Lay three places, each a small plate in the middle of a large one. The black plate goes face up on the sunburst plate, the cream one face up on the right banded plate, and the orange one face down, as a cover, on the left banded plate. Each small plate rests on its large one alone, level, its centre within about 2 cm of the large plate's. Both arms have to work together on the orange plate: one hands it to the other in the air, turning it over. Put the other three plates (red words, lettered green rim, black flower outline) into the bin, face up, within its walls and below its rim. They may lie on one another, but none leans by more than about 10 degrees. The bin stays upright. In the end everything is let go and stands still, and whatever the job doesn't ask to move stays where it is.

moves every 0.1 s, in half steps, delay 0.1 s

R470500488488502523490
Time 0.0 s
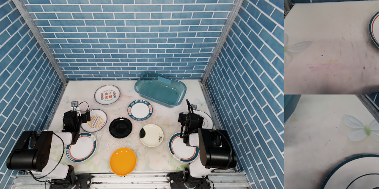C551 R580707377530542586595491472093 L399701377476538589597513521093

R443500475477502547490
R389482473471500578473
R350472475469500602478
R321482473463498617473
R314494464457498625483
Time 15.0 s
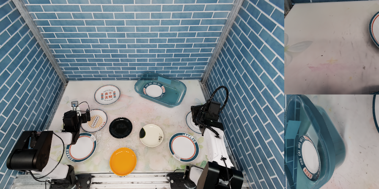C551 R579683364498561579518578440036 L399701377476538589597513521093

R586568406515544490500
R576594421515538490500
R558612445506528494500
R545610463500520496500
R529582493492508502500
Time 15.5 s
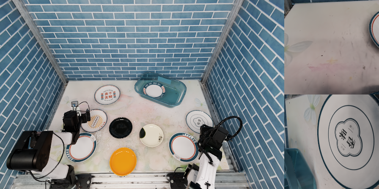C551 R592703346521560578501579439036 L399701377476538589597513521093

R519560511485500507500
R513524518492496502500
R514496517
R515478515508498489500
R514478512508498489500
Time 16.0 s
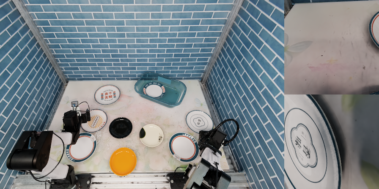C551 R593714346515569571495572431036 L399701377476538589597513521093

R511484508506498489500
R511486508505500491500
R510488508504500493500
R507492504
R506496501
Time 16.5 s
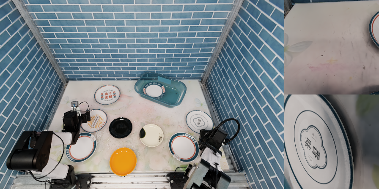C551 R594712347517566573498574433036 L399701377476538589597513521093

hold
hold
hold
hold
hold
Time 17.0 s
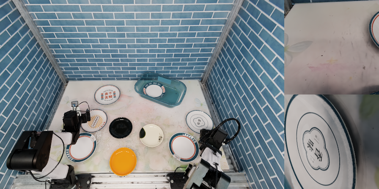C551 R594712347517566573498574433036 L399701377476538589597513521093

hold
R500510500496500503500
R502518501493500505500
R501528503488500509500
R503532504485500510500
R500536512483498514500
R499542518481496514500
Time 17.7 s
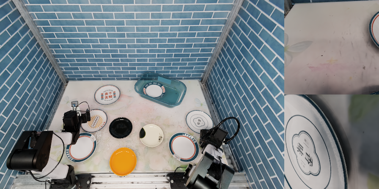C551 R595716348514572568494569428036 L399701377476538589597513521093

R497540519483496514500
R495538518484494512500
R491528513488494509486
R489524508491496509486
R486516501494496506492
